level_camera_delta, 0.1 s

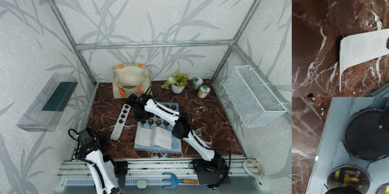R -49 795 390, -4 100 0, 97 4 23, 34. L -268 791 246, 12 87 48, 21 -50 84, 47. Camera 881, -3 80 60, 100 3 0

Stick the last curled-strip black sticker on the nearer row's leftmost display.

R507510501499501495495 L500500500500500500501
